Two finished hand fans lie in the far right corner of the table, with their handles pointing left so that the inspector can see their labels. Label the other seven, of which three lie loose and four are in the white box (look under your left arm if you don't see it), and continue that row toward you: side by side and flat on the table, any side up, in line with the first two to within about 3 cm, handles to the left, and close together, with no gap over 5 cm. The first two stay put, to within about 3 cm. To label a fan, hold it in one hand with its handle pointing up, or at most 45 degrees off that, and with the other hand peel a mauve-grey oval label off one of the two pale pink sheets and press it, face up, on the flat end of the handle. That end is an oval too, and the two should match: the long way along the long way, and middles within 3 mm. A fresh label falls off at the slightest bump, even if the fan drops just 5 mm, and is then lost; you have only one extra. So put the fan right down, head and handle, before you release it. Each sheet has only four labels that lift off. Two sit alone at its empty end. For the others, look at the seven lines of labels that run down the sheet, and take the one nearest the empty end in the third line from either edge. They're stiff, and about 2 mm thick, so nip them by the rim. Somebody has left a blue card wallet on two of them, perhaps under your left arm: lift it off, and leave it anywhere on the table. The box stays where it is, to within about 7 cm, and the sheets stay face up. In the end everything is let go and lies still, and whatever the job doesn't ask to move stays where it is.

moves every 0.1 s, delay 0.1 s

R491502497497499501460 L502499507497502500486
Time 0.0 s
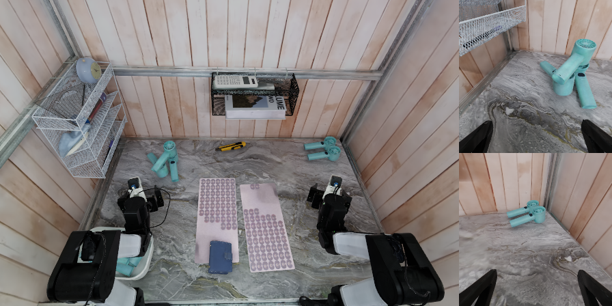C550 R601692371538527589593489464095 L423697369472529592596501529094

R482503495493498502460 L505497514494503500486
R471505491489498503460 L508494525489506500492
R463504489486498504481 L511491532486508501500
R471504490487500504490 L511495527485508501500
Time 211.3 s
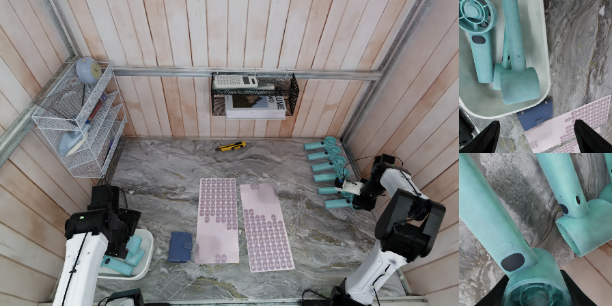C550 R633710365506599514547484587054 L428686321498596526519475595079

R498502499 L488514496493497506500
R498502499 L488513496494497506500
R498502499 L488510496495497506500
R498502498 L488508497497497506500
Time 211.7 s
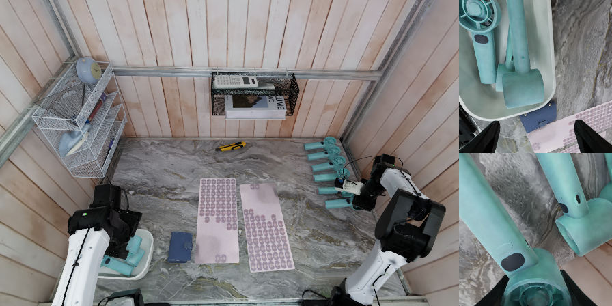C550 R633710365507599514547484587054 L428688321498598522519479596079

R498502498 L488506497497497506500
R498502498 L488506497497497506500
R498501499 L488505496497497506500
R499501499 L488505496497498506500
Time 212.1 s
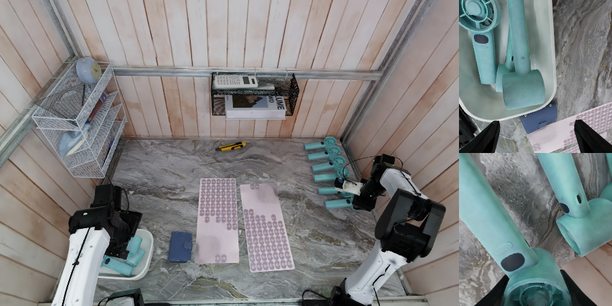C550 R633710365507599514547485587054 L428689321498598521519479596079

L490504497498498506500
L492503498498499504500
L495501499
L498500499
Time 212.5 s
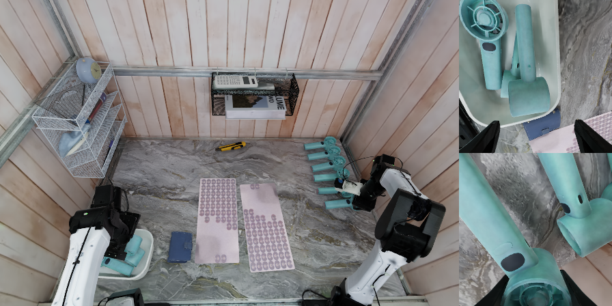C550 R633710365507599514547485587054 L426690320493598519518482597079

hold
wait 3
R499503500499500501490
R499506500
R499507500
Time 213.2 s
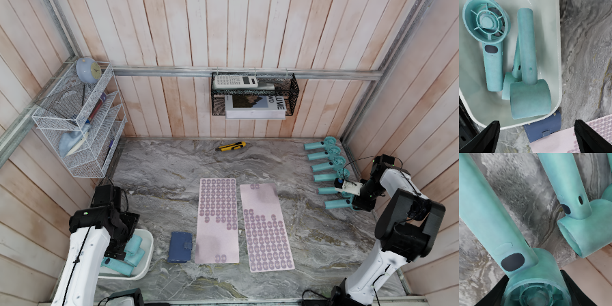C550 R632711365506599513547486587054 L425690320492598519517483597079

R500507500498500501490
R500507501
R501506502
R501505502499500500490
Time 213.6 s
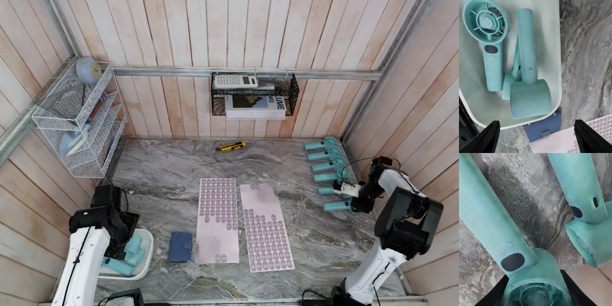C550 R632714364504599511547489588054 L425690320492598519518483597079

R501505503
R501505503
R502505503499500500490
R502505503
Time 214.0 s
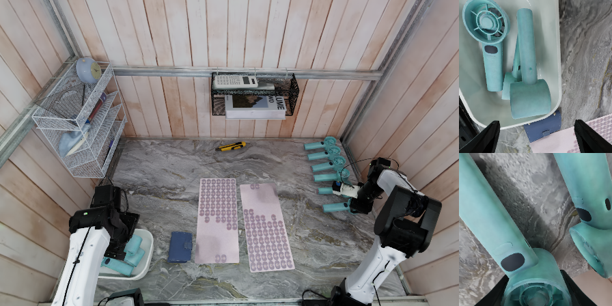C550 R632716364504600509547490588054 L425690320492598519518483597079

R502507502
R500500500
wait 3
R500501500500500500490
R500503500
R500503500
R500502500
R500502500499500500526
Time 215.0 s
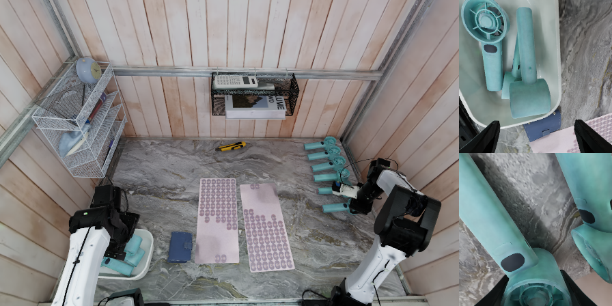C550 R632717364503600509547491588054 L425690320493598519518482597079

R500502500499500500526
R500502500499500500523
R500502499
hold
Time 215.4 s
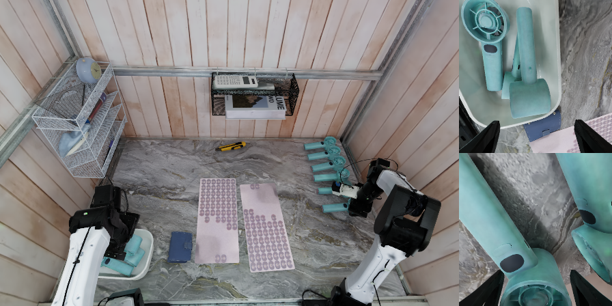C550 R632717364503600509547491588078 L425690320493598519518482597079

hold
R500489499502500499500
R500478498505500497500
R498460497510500495500
R497441496514500493500
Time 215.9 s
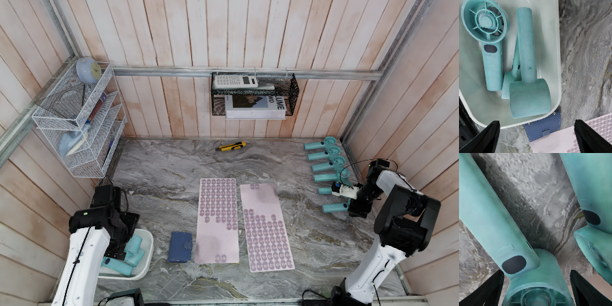C550 R631717363503600508547491588078 L425690320493598519518482597079

R485442495514498493500
R473456492511497494500
R464477486505496497500
R463491484501496499500
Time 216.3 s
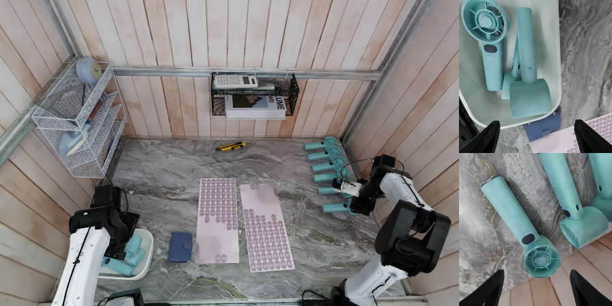C550 R625703361507598520544479587078 L425690320493598519518482597079

R466493484500497498500
R465492484501497498500
R475489488502498498500
R475490488502499498500
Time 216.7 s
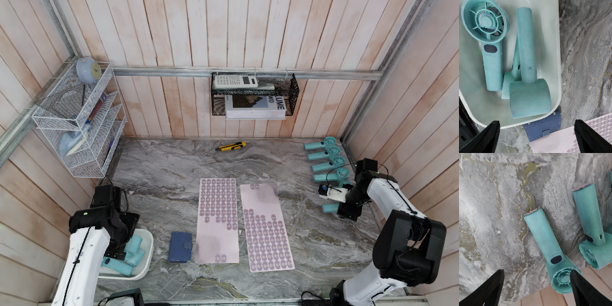C550 R612704356505598518538482591078 L425690320493598519518482597079

R473491487501499498500
R465494483500498498500
R473492487
R475492487501499499500
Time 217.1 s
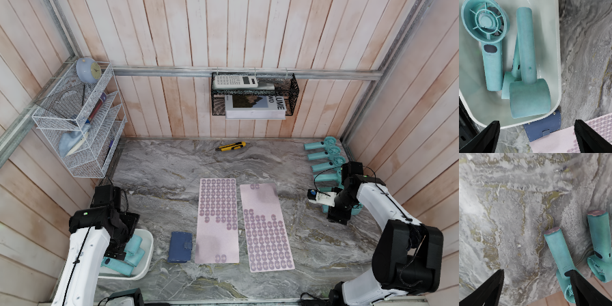C550 R601704352504599516533483593078 L425690320493598519518482597079

R474493486501499499500
R467495482501498499500
R474494486
R475493486501500499468
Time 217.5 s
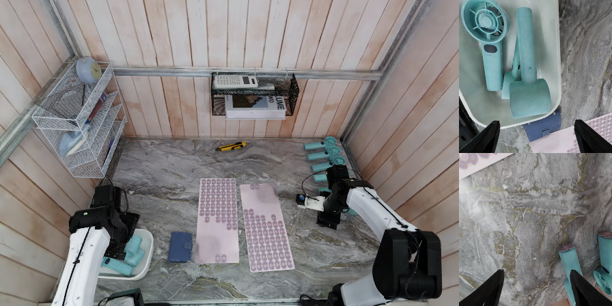C550 R590705347503599515528485595078 L425690320493598519518482597079

R473494487501500499468
R466495483500499499482
R474495486
R476494486501500499500
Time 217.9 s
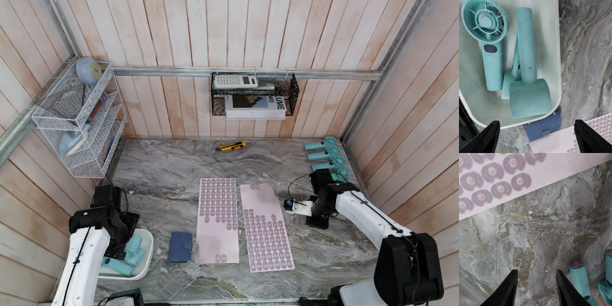C550 R579705343502599513523487596046 L425690320493598519518482597079

R474495486501500499500
R467495483501499499500
R475495487
R477495487501501500500
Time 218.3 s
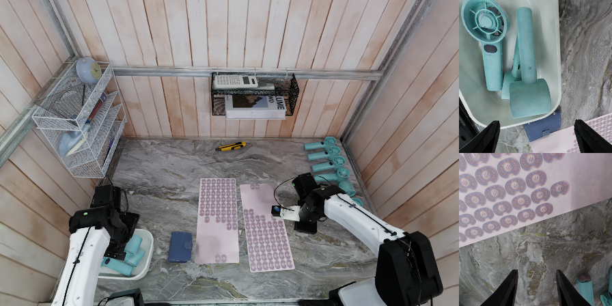C550 R568706339501599512519488598046 L425690320493598519518482597079

R474496487500500500500
R466497484500499500500
R474497488
R474497490500500500500
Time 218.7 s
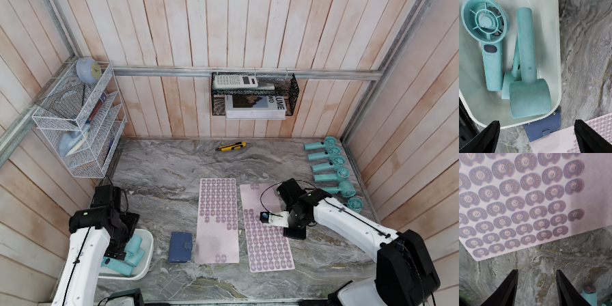C550 R558706333500599510514490598046 L425690320493598519518482597079

R471496491500500500500
R463496490500499501500
R470495493
R471495494501500502500
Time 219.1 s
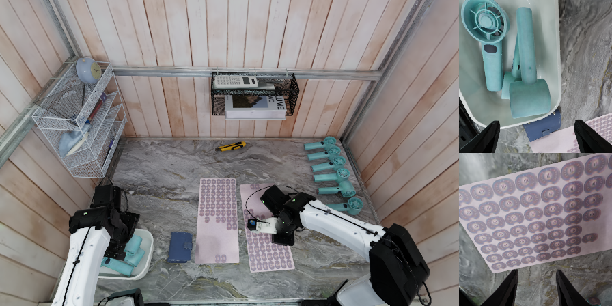C550 R548708329501600507510493599046 L425690320493598519518482597079

R467495492501500502500
R459495490500498502500
R468495492
R469495493500500502500
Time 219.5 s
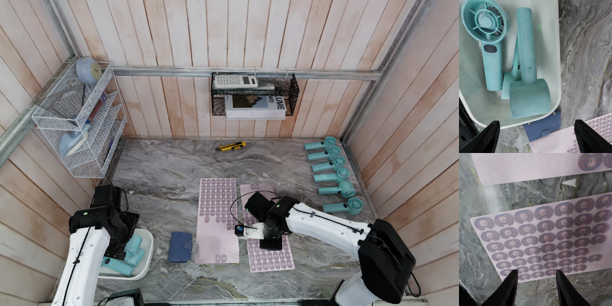C550 R537709325501600506506494600046 L425690320493598519518482597079

R467495490499499503500
R458495488499497503500
R467495490499498503500
R467496490499499503500
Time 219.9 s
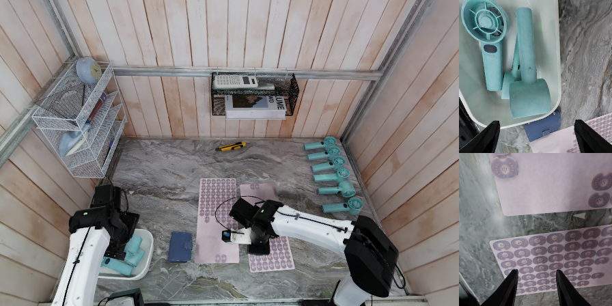C550 R527709321500600505502495600046 L425690320493598519518482597079

R466496490499499502500
R459496488499498503500
R466496489499498503500
R472498492498499502500
